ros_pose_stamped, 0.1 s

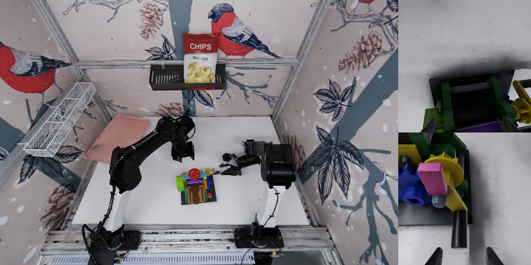R 308 -177 54, -7 84 -54, 100 8 -1, 36. L 332 5 127, -9 -22 -97, 8 -97 21, 60. Camera -127 -58 881, 64 0 -77, -1 -100 -1
right_pose: {position: {x: 0.3079, y: -0.1772, z: 0.0539}, orientation: {x: -0.595, y: -0.644, z: -0.324, w: 0.355}}
right_gripper: {position: 0.0362}
left_pose: {position: {x: 0.3320, y: 0.0055, z: 0.1271}, orientation: {x: 0.992, y: 0.036, z: -0.050, w: 0.107}}
left_gripper: {position: 0.0597}

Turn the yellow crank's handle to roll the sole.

right_pose: {position: {x: 0.3027, y: -0.1696, z: 0.0482}, orientation: {x: -0.593, y: -0.646, z: -0.328, w: 0.351}}
right_gripper: {position: 0.0369}
left_pose: {position: {x: 0.3320, y: 0.0055, z: 0.1268}, orientation: {x: 0.992, y: 0.036, z: -0.050, w: 0.107}}
left_gripper: {position: 0.0601}
